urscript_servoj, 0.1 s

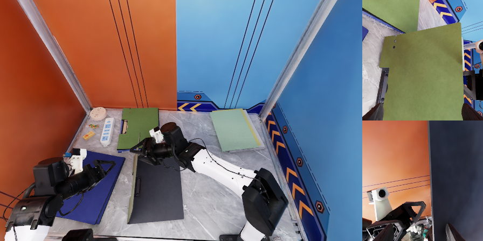R joints 44 100 75 -2 -38 75, 283 118 244, 8 94 -34, -5 -34 -94, 55. L joints 3 41 46 -46 32 -38, 226 226 231, 67 -50 -54, 11 -66 74, 81. Camera -56 -40 835, 65 -2 -76, -2 -100 1
servoj([0.7765, 1.7394, 1.3142, -0.0291, -0.6640, 1.3088]) # right
rq_move(106) # right
servoj([0.0587, 0.7109, 0.7969, -0.8043, 0.5633, -0.6592]) # left
rq_move(35) # left

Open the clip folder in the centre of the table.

servoj([0.8696, 1.8653, 1.4720, -0.0257, -0.5020, 1.3882]) # right
rq_move(104) # right
servoj([0.0605, 0.6986, 0.8258, -0.7998, 0.6204, -0.6538]) # left
rq_move(32) # left
